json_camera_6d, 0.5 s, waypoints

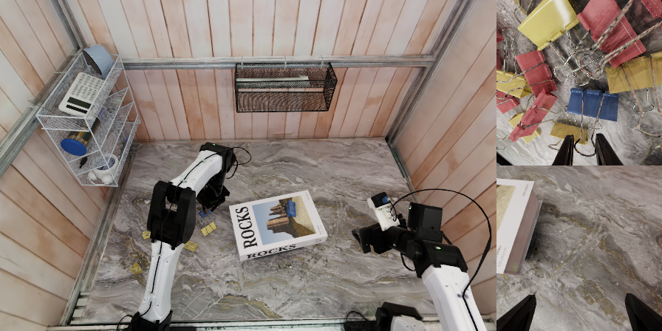R 350 180 805, -25 -4 97, 93 -28 23, 88. L -137 151 960, -23 75 63, 76 -26 59, 20. Camera 886, -1 -64 -77
{"right": {"position": [0.350, 0.180, 0.805], "rotation": [-0.258, -0.961, -0.102, 0.934, -0.275, 0.228], "gripper": 0.088}, "left": {"position": [-0.137, 0.151, 0.960], "rotation": [-0.604, -0.611, 0.512, 0.765, -0.263, 0.589], "gripper": 0.020}}

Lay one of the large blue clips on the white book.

{"right": {"position": [0.350, 0.179, 0.805], "rotation": [-0.258, -0.961, -0.103, 0.934, -0.276, 0.227], "gripper": 0.088}, "left": {"position": [-0.138, 0.115, 0.915], "rotation": [-0.605, -0.650, 0.460, 0.770, -0.330, 0.545], "gripper": 0.006}}
